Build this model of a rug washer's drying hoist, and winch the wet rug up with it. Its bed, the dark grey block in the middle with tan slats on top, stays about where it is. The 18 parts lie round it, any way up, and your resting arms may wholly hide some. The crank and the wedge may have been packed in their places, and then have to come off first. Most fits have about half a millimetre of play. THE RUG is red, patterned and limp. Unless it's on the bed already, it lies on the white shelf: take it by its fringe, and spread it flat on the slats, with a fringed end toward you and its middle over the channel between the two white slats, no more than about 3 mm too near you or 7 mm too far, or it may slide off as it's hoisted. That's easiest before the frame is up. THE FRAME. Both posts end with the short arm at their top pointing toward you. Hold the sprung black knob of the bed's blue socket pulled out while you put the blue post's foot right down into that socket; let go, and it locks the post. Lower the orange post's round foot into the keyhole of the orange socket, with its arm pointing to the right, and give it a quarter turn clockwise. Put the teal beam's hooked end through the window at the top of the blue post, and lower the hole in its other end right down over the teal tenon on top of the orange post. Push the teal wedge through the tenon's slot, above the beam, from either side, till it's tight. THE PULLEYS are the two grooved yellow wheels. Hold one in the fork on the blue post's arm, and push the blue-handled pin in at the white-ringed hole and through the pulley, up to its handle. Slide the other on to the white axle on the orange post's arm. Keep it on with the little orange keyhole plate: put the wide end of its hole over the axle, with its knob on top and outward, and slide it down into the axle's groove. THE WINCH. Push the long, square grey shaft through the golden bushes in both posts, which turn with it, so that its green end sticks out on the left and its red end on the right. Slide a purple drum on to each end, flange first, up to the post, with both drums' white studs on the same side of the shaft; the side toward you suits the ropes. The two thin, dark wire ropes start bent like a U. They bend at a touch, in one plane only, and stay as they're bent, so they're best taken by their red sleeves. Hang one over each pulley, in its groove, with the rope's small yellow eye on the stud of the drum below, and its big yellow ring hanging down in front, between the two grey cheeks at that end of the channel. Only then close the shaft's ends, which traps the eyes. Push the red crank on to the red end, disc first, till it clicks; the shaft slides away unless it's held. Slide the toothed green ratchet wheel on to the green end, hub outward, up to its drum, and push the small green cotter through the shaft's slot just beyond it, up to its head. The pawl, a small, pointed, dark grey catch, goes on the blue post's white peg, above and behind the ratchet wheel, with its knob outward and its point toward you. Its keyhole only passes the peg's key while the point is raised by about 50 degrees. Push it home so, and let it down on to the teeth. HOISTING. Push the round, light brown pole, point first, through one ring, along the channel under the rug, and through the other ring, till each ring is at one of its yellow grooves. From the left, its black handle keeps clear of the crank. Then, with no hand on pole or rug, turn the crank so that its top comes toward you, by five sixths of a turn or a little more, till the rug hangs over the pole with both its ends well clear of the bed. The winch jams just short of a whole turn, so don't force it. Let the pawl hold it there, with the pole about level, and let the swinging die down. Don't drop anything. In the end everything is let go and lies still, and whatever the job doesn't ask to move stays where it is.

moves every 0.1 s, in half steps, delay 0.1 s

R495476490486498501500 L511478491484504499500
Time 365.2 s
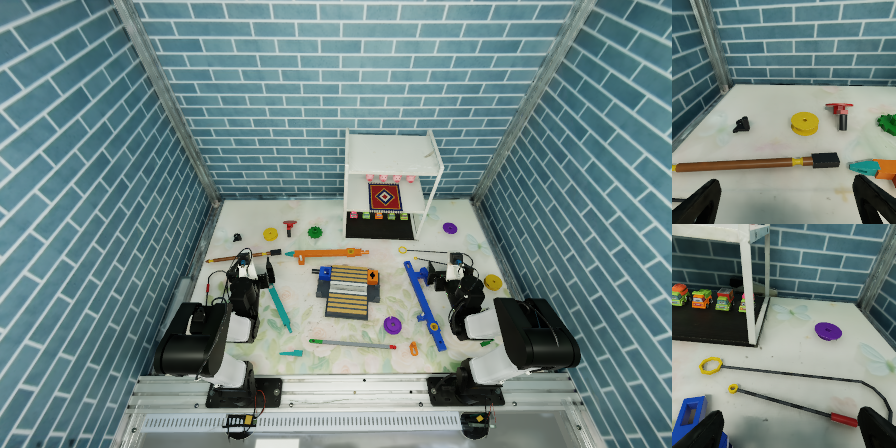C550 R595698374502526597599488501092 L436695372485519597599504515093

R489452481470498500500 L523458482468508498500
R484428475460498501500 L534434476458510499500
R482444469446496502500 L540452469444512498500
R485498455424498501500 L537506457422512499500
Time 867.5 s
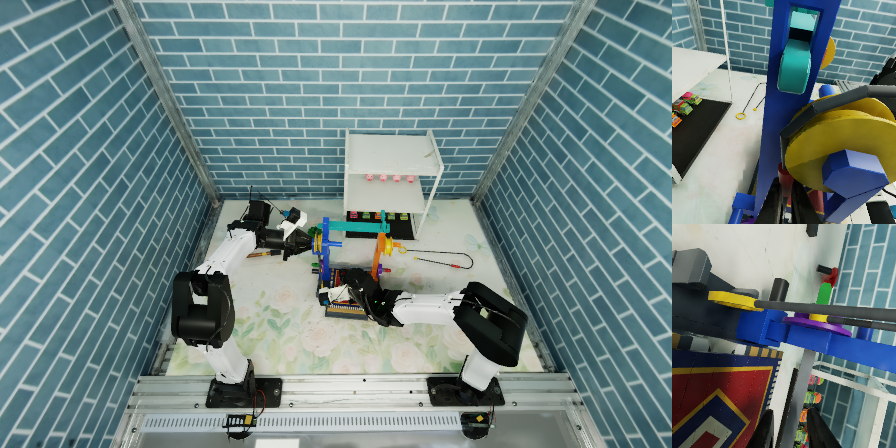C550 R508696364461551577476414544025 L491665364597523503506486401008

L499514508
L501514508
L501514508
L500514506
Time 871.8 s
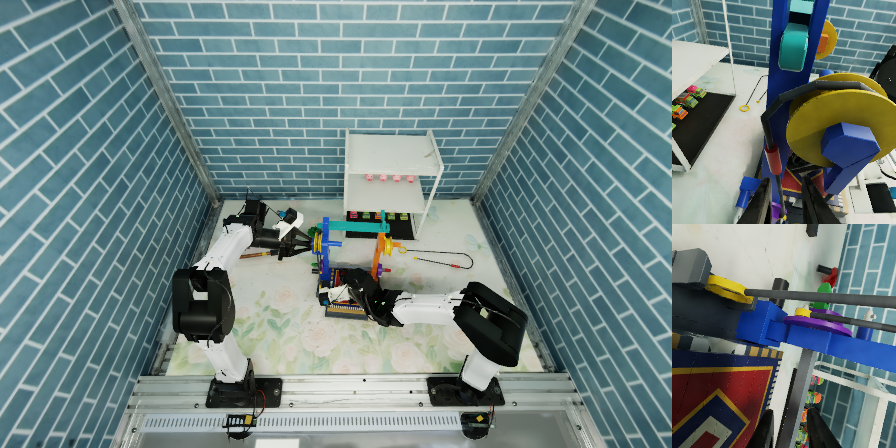C550 R508696364461551577476414544025 L487666364596527503507489401023

L484498501496500494500
L488498501496500494500
L494500500496500494500
L496498502496500494500
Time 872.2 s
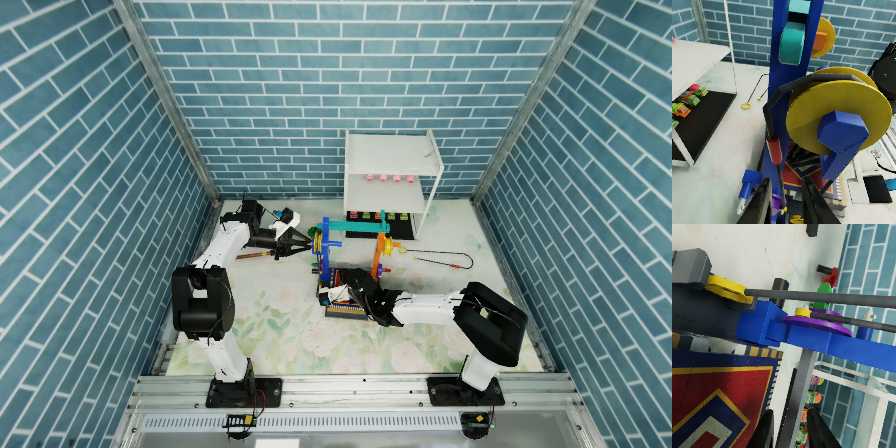C550 R508696364461551577476414544025 L485666364596527503507489401023

L496498506496500494500
L496498506496500494500
L496498506498500494500
L498496502
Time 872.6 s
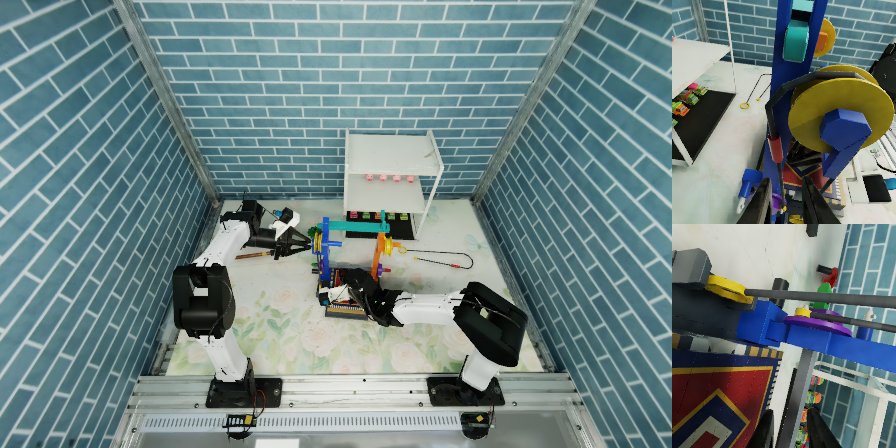C550 R508696364461551577476414544025 L485666364596527503506487401023

L500496500
L500496500
hold
hold
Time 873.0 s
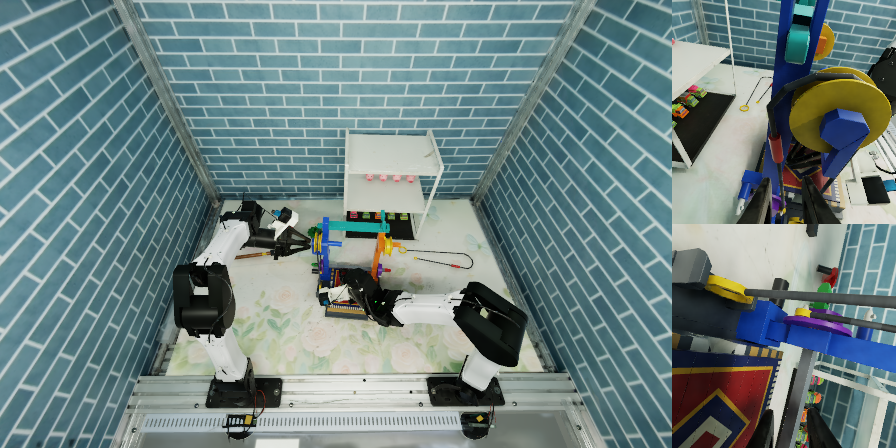C550 R508696364461551577476414544025 L485666364597525503506487401023

hold
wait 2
R527502488501502508500
R553504476503502518500
R574502465504502524500
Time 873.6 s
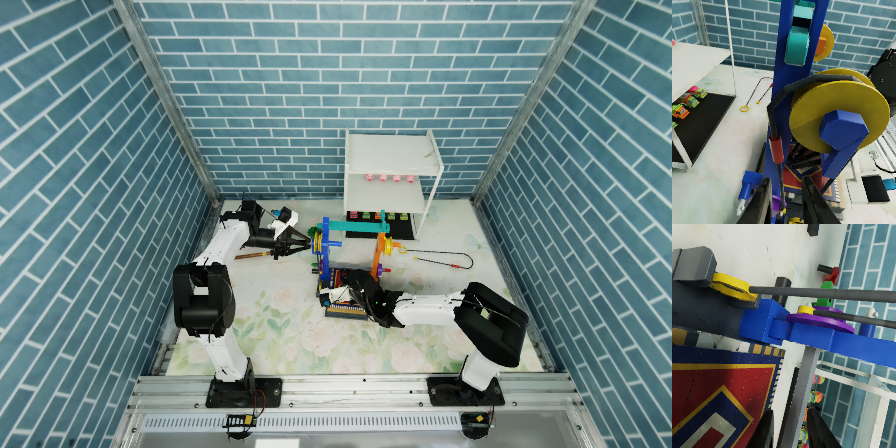C550 R510697362461551577476414545025 L485666364597525503506487401023

R551488481506502524500
R545476489506506530500
R549476491504508536500
R549484489500508530500
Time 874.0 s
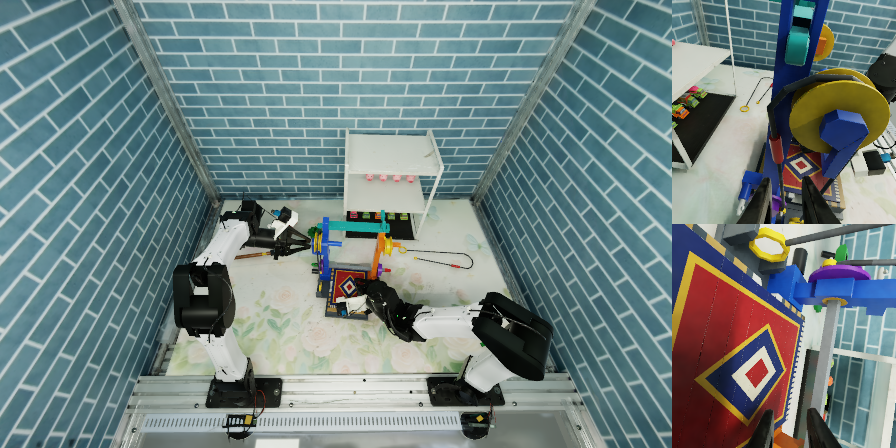C550 R522699357458547577485412545025 L485666364597525503506487401023

R548488495496512528500
R538484499492514531500
R546490503486520531500
R548496505480522529500
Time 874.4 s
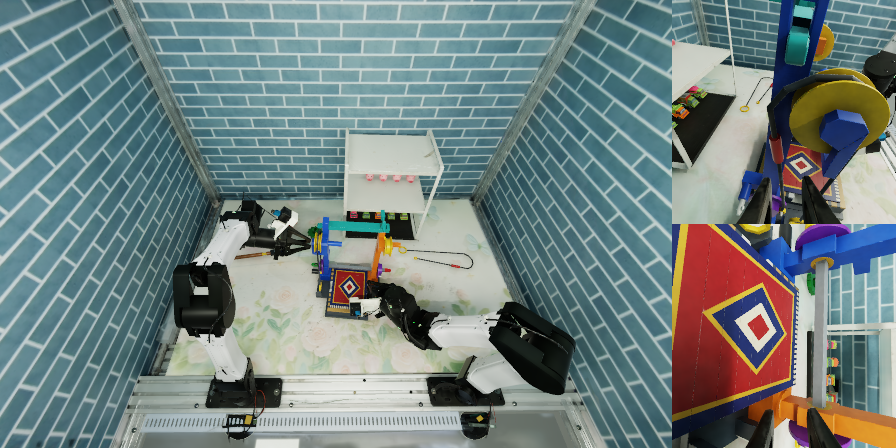C550 R531699355457544579500412548025 L485666364597525503506487401023

R546500505476522528500
R546510503472522524500
R546520501469524520500
R544526501467524518500
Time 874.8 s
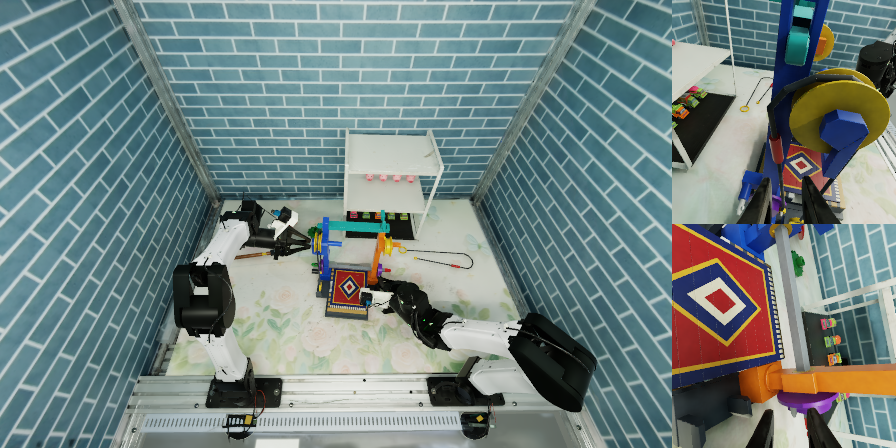C550 R539696357460544581519418554025 L485666364597525503506487401023

R544528501465524518500
R544524505463524519500
R539518507465526520500
R533510510465526520500
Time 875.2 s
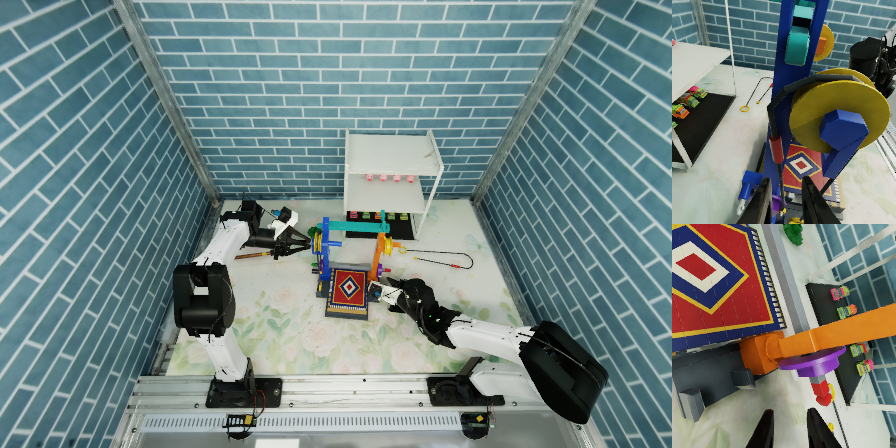C550 R547699357466552578534429562025 L485666364597525503506487401023

R529504512467526522500
R531502514467528522500
R533504512467532522500
R533506510467532522500
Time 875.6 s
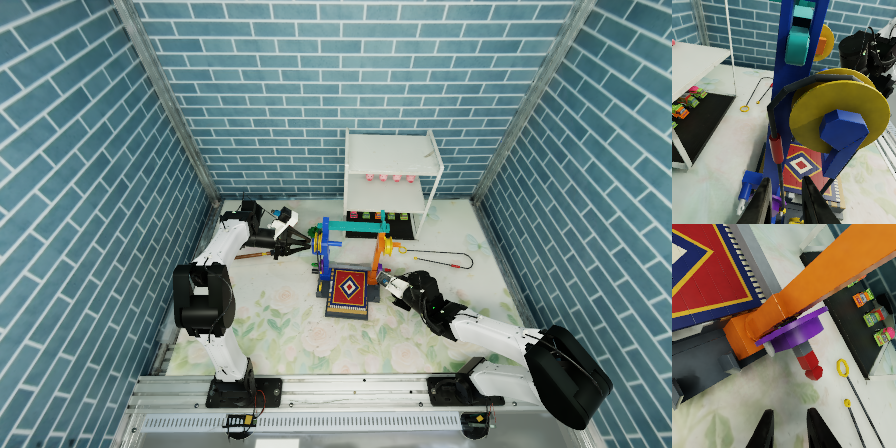C550 R552701359472560575551443565025 L485666364597525503506487401023

R533504510470534524500
R533504512470534524500
R533504512470536524500
R533504514470536524500
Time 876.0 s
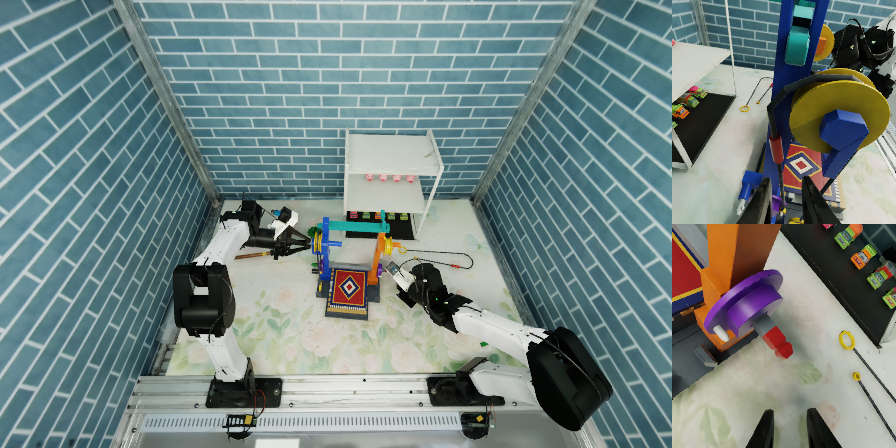C550 R558701360477567570568459561025 L485666364597525503506487401023

R533508512469538522500
R533512510467538522500
R533514510467538522500
R535512510469538522500
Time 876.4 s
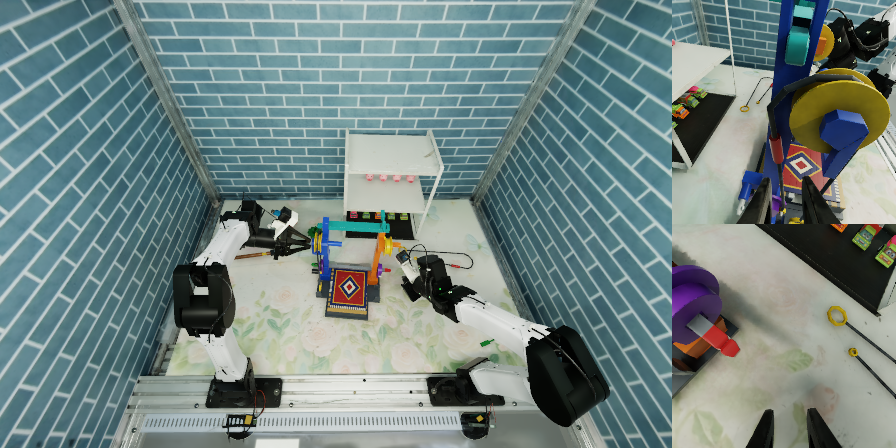C550 R564701363482573566583475551025 L485666364597525503506487401023

R535512510469540522500
R535510508469540522500
R533510510469542522500
R533510508471542522500
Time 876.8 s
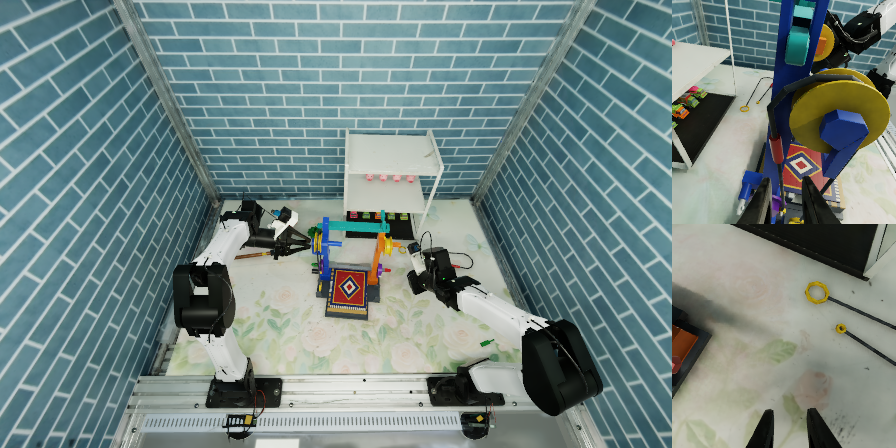C550 R569702364486579560593490534025 L485666364597525503506487401023

R535510508471542522500
R534512506471542522500
R535510508471544522500
R535510508471544522500
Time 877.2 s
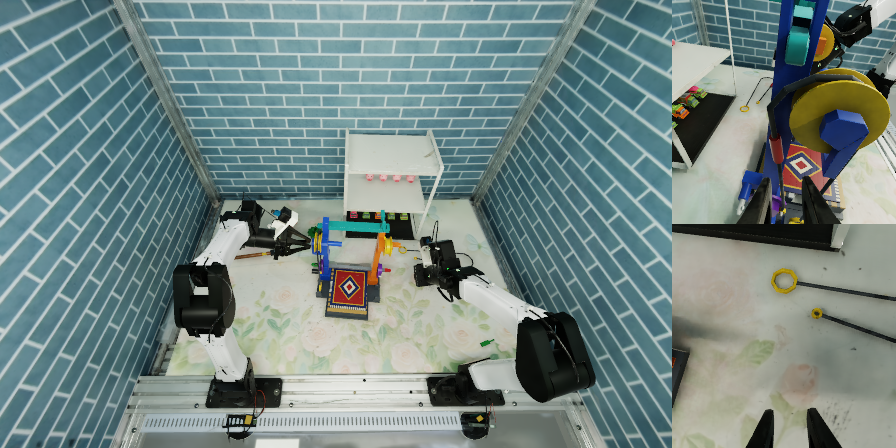C550 R575703366490584553599504513025 L485666364597525503506487401023

R535510508471544522500
R534510506471546522500
R534512506471546522500
R534512504471546522500
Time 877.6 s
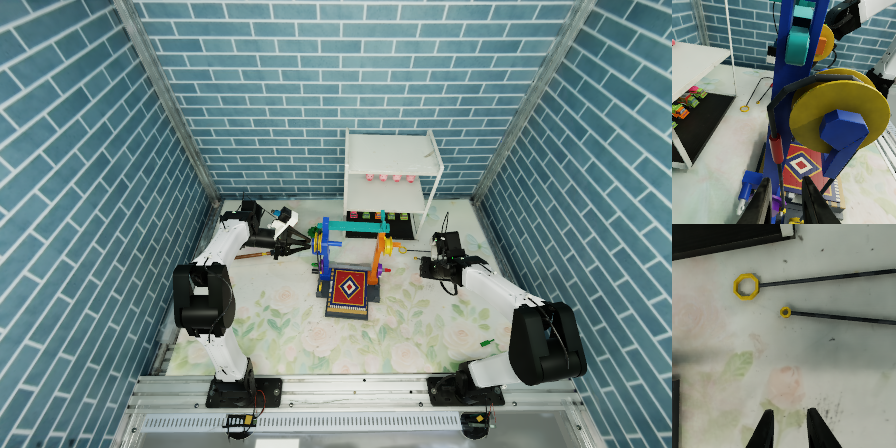C550 R580703368491588546598515489025 L485666364597525503506487401023

R534512504471546522500
R534510504471546522500
R532510504471546520500
R534510502471546520500
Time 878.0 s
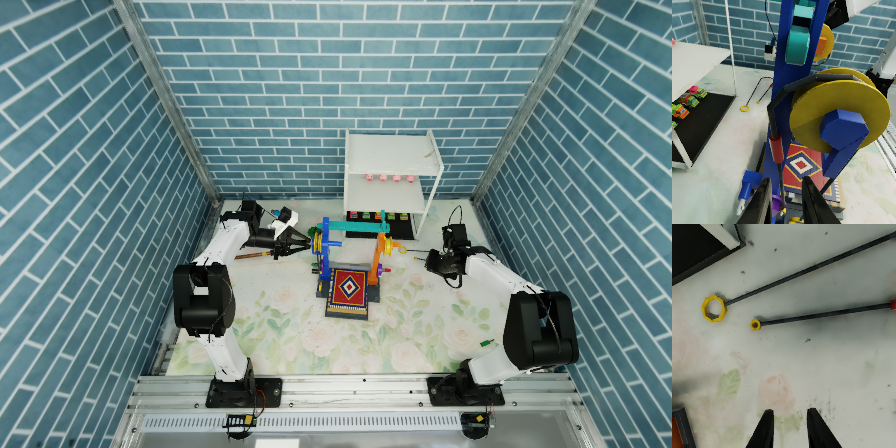C550 R585704370491592539591523465025 L485666364597525503506487401023

R534512500471546520500
R534514500469548520500
R534514500469548520500
R532512500469548520500
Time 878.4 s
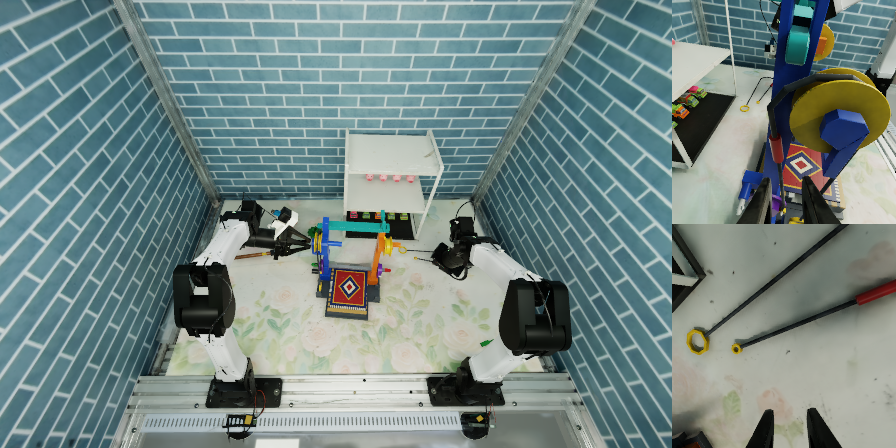C550 R590704373490594532577527442025 L485666364597525503506487401023

R534512498471548520500
R534512496469548520500
R532514496469548520500
R532514496469548520500
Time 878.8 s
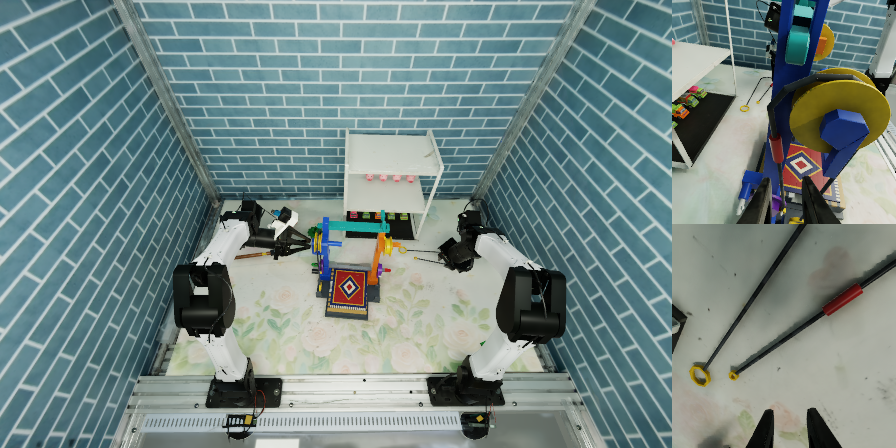C550 R596704375488596525557527423025 L485666364597525503506487401023

R532514494467548518500
R532514494467548518500
R532514494467548518500
R531514490465548518500
